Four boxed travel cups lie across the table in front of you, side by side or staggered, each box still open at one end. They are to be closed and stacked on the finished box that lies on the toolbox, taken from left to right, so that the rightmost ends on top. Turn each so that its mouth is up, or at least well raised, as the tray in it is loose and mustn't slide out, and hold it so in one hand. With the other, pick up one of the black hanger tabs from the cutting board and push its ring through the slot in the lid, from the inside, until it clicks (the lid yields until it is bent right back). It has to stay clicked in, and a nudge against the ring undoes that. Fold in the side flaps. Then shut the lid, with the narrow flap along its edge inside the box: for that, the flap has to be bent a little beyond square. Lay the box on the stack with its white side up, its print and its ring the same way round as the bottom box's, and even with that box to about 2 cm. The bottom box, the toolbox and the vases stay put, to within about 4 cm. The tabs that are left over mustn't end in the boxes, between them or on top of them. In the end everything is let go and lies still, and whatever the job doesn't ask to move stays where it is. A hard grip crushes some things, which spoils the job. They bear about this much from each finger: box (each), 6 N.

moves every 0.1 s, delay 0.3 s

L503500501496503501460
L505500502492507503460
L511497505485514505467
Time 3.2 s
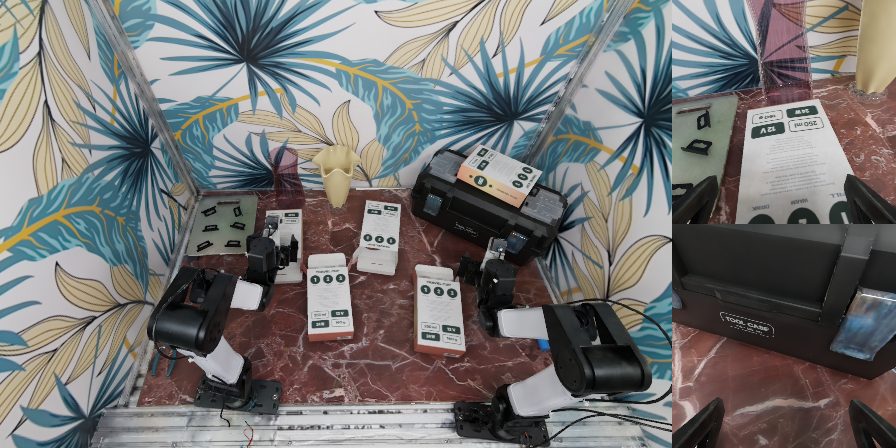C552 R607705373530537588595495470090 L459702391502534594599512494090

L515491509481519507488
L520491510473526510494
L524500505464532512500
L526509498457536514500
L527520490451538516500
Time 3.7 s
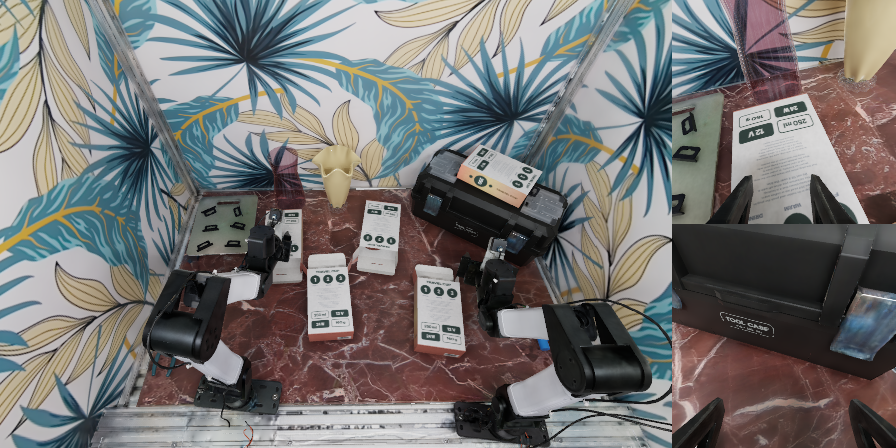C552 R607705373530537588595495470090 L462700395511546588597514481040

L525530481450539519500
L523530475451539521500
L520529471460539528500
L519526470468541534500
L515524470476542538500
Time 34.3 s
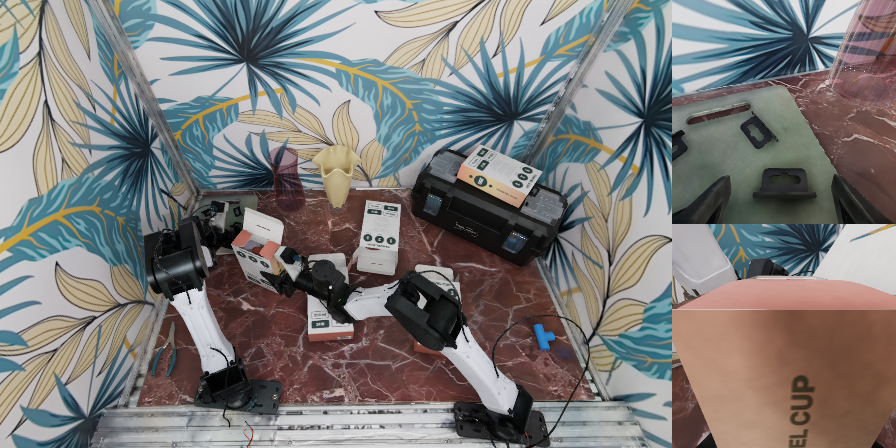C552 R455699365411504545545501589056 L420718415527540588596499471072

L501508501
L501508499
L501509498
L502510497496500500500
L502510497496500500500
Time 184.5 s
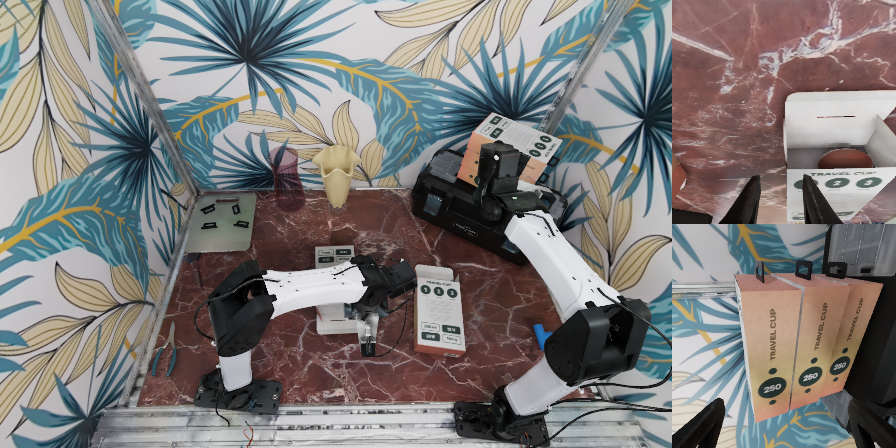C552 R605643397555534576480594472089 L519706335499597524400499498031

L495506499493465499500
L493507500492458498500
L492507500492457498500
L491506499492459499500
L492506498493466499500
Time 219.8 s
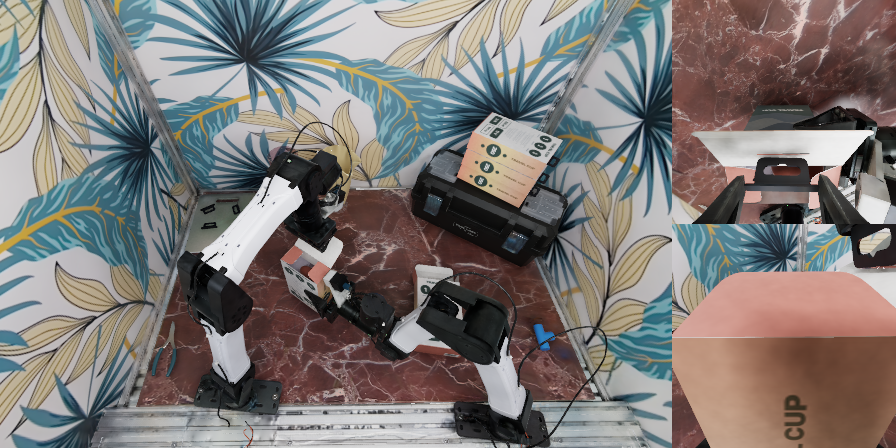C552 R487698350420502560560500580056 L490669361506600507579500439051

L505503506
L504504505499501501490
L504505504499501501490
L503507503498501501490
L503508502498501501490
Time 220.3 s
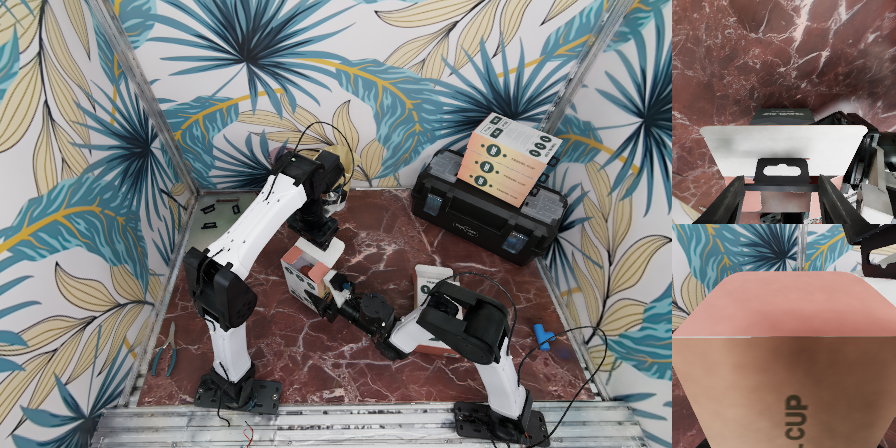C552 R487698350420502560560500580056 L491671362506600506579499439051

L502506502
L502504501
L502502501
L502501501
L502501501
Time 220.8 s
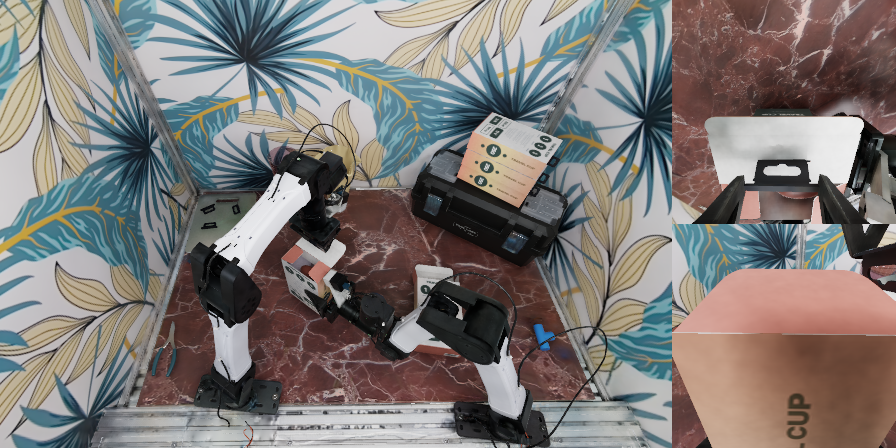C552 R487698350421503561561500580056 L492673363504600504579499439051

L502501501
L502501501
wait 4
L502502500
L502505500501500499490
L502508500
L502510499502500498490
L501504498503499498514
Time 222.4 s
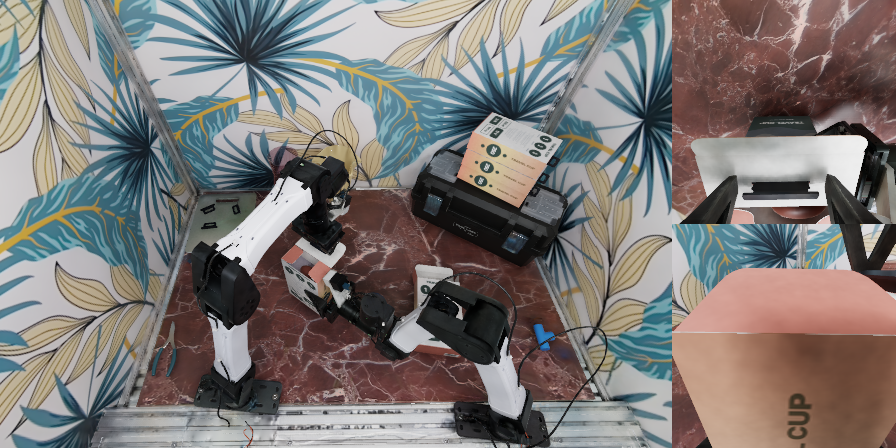C552 R487698350420503560560500580055 L493677364505600505579499438062

L494491493
L494485493502499500500
L495486495
L497488497
L497491499
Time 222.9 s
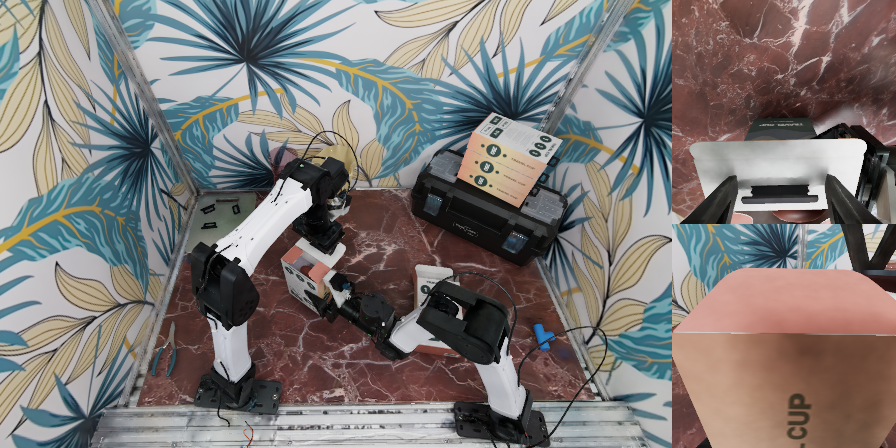C552 R487698350420503560560500580055 L493677364506600506578499438062

L498494500
L498494500
L498494500
L499494500
L499496500
L499498500
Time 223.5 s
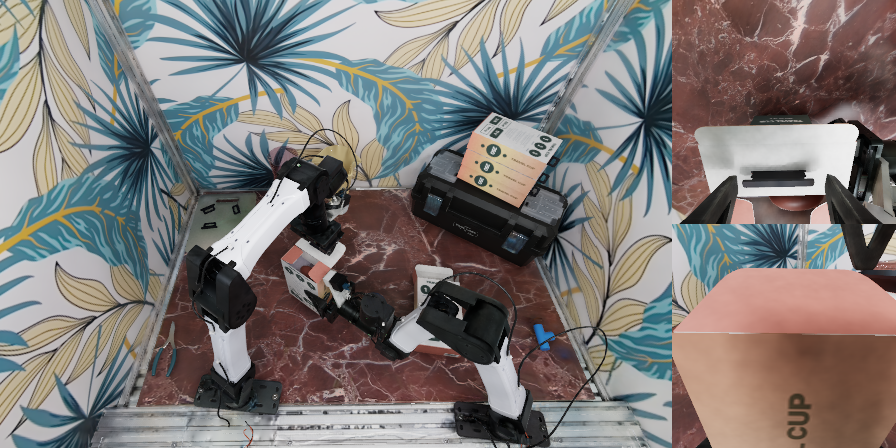C552 R487698350420503560560500580055 L493675363506600507579499438062

hold
hold
hold
hold
L500500500500500500470
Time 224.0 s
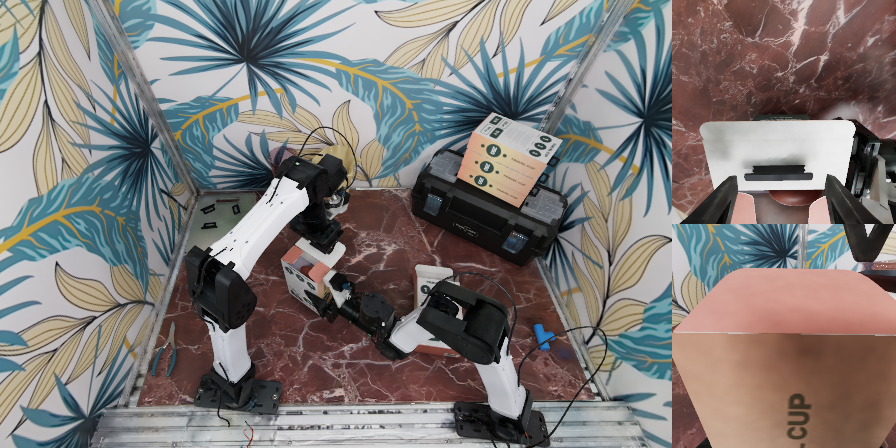C552 R487698350420503560560500580055 L493674363506600507579499439062

L500500500500500500470
L500500500500500500483
hold
hold
hold
L499505499
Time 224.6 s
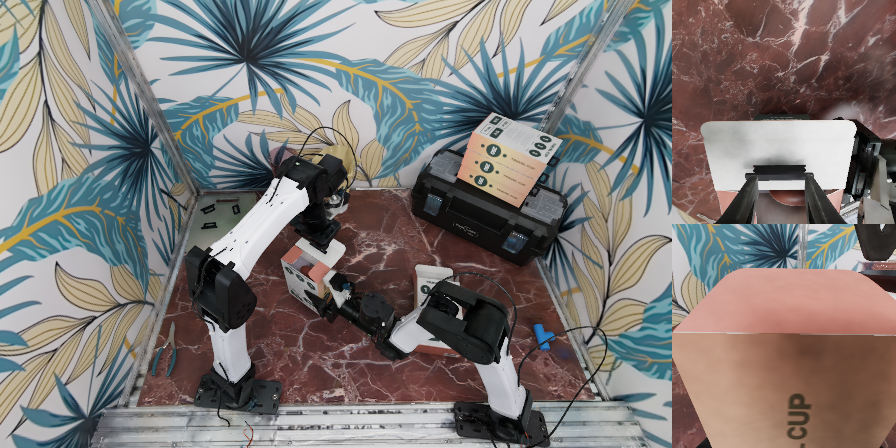C552 R487698350420503560560500580055 L493674363506600507579500439032

L497510499500499501500
L497514499
L499517500
L501518503
L502518503
L501519503
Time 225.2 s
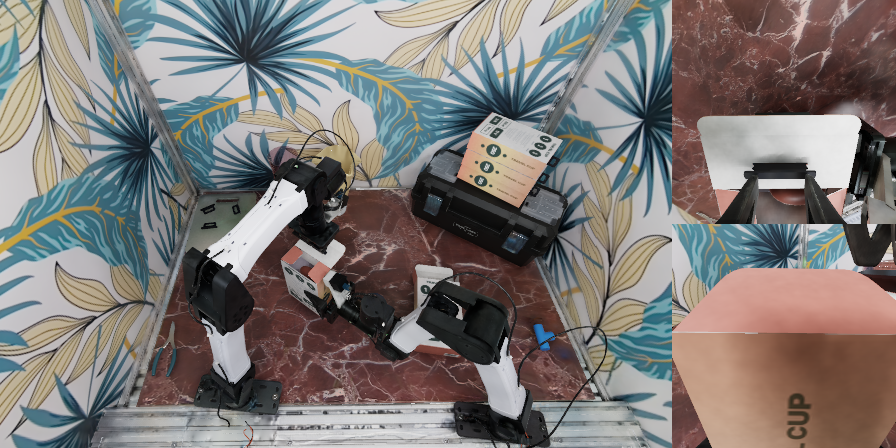C552 R487698349420503560560500580055 L491675361505600507579500439032

L501523503
L501522503
L501521503497499502500
L501520502496499502500
L501518502497500502500
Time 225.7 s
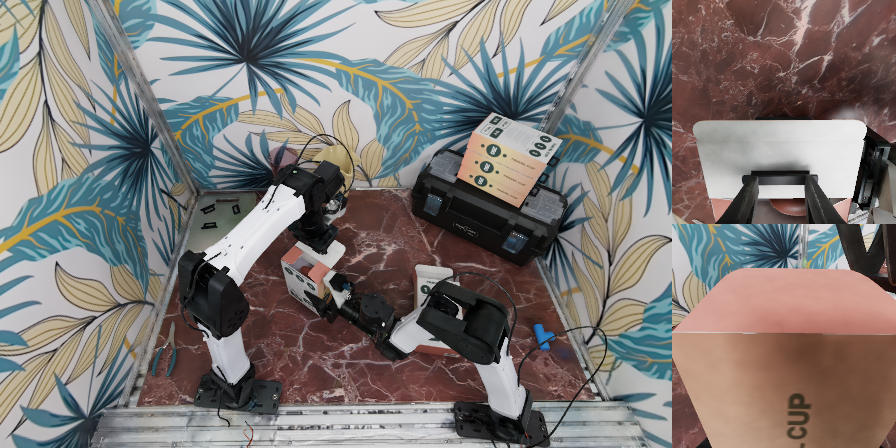C552 R487698349420503560560500580055 L492676362507599510579500439032

L501517502497500502500
L501517502497500502500
L501516502496500502500
L500516502496500502500
L500516502496500502500
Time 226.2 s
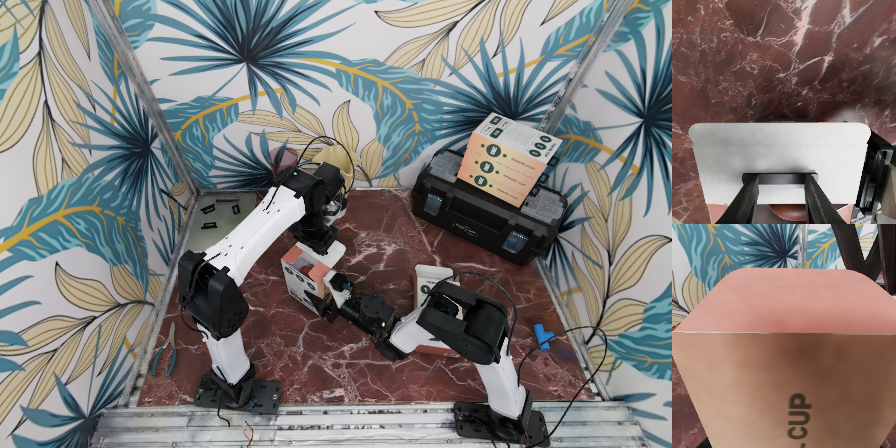C552 R487698349420503560560501580055 L492677362507599510580500439032

L500516502496500502500
L501516501496500502500
L501516501496500502500
L501516501496500502500
L501516501496500502500
L501516501496500502500
L501516501496500502500
L500508501496500503500
L500499500496500503500
L500491500495500503530
L499483500496500503530
L498485498497500502516
L497490495497500502500
L496497494497500502500
L497499496497500502500
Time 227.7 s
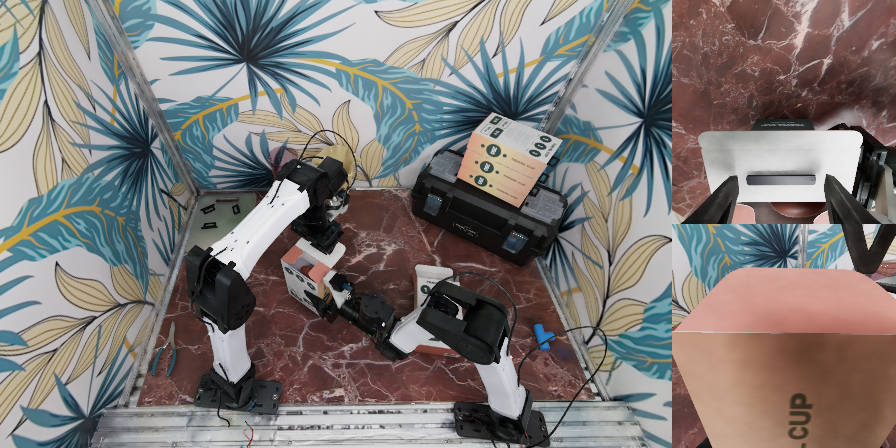C552 R487698349420503560560500580055 L493675364506599509580500439061

L499499498
hold
hold
hold
hold
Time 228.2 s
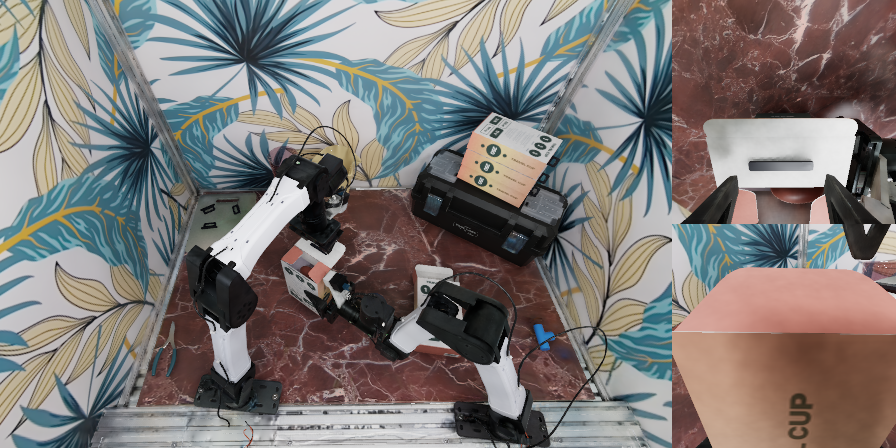C552 R487698349420503560560500580055 L492673363505600507580500439061

hold
hold
hold
L494500493
L488499485
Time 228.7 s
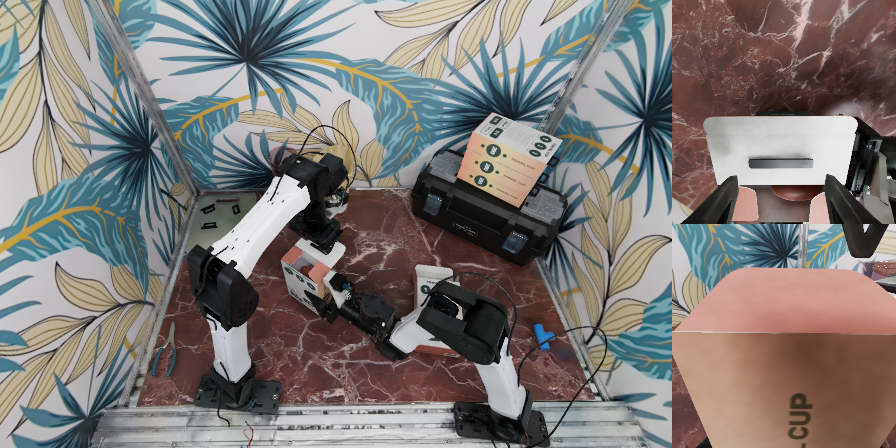C552 R487698349420503560560500580055 L492673362504600506580500439061

L481498476
L478493471
L481492476504500497500
L485497482504500497500
L492507491503500498500
L497514497
L499517501
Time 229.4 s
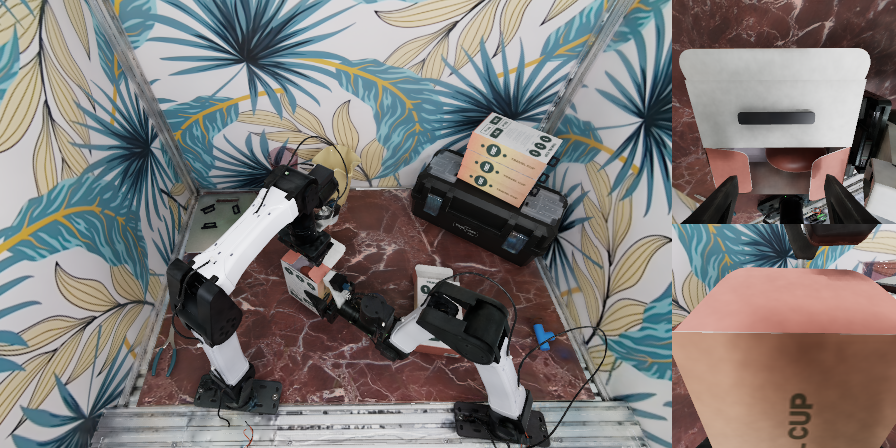C552 R487698349420503560560500580055 L486673353503600504580500439061

L500517503503500498500
L500509503504500497500
L500504503504500498500
L501496504
L502488505
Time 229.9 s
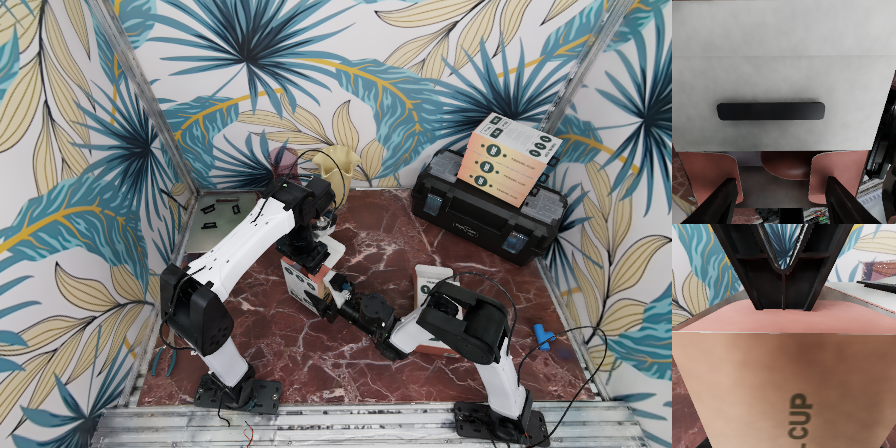C552 R487698349420503560560500580055 L484679351503600503580500439061

L502480507
L502476507
L499485502
L496494498
L495501495
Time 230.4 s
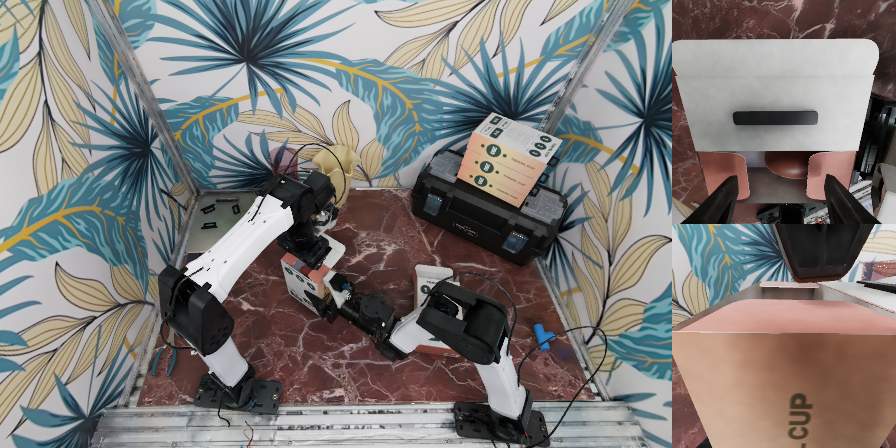C552 R487698349420503560560500580055 L486675353505600507580500439061

L496501497
L497501499
L497501500
L498501500
hold
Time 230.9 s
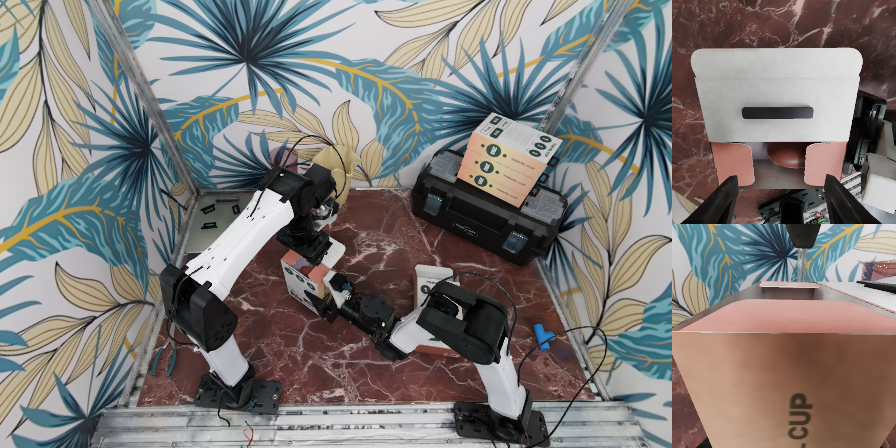C552 R487698349420503560560500580055 L486672353505600507580500440061

L506499508501500498500
L512498517503500497500
L519497525505499495500
L522495529506499494500
L518493526505493494500
L513491521503487494500
L509489519501477494460
L506488518499469493460
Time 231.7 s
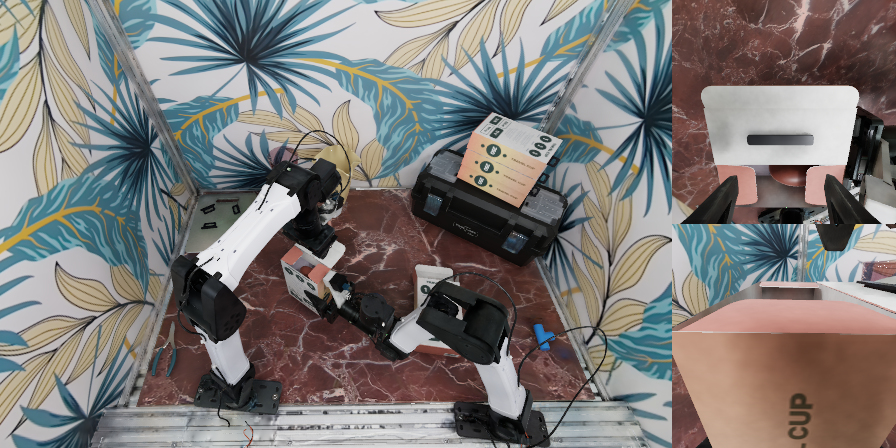C552 R487698349420503560560500580055 L490672359506599509580501440061

L504490520497461493462
L502493520495456492483
L502498521494449490493
L502502522494444489500
L503504522494440488500
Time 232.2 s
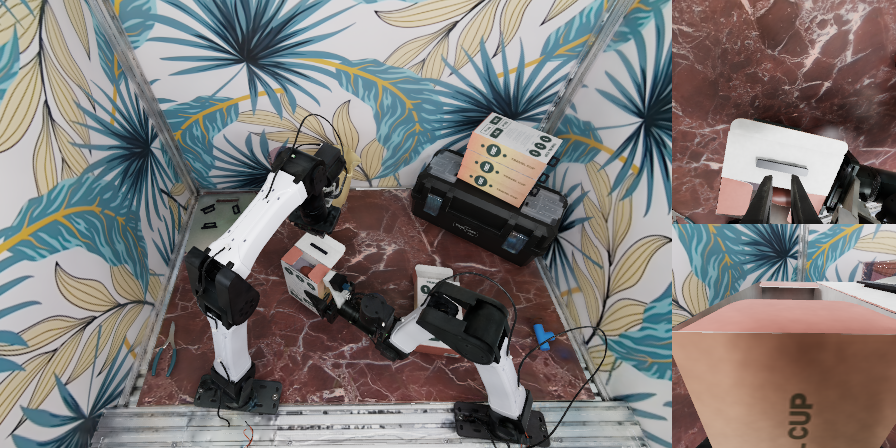C552 R487698349420503560560500580055 L493668368509599514594496467007

L505504525495439487500
L506503524496443487500
L505502523497447488500
L505502520498456490500
L504503518499464491500
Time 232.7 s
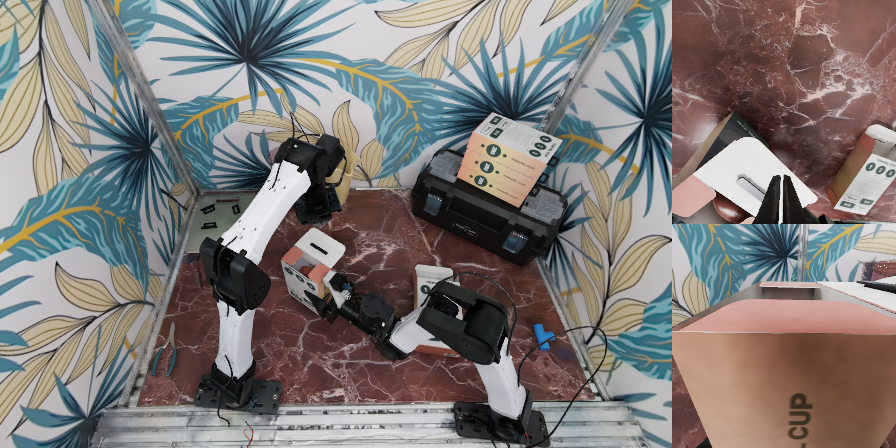C552 R487698349420503560560500580055 L494669376510599514593486533001

L504513515498474494500
L503523513498482496500
L504536511497490499500
L504544510496494500500
L504535510498496499500
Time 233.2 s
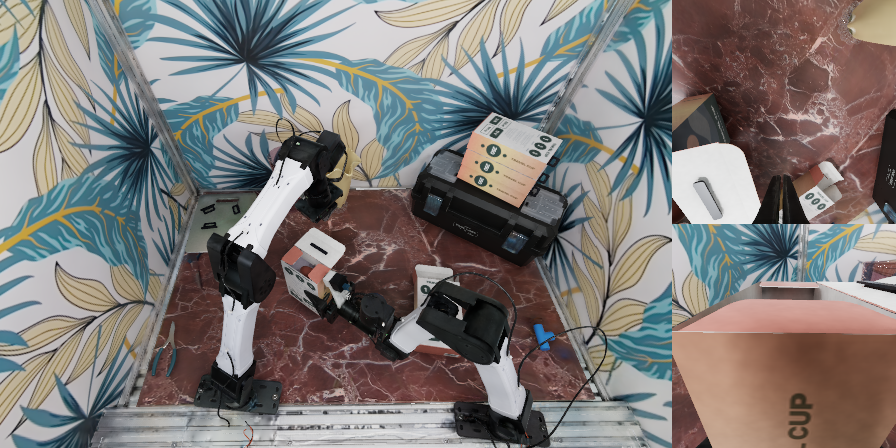C552 R487698349420503560560500580055 L496671382511598517567480571001

L503528510
L499514504501498499500
L494502498
L490490493
L488481489502499498500
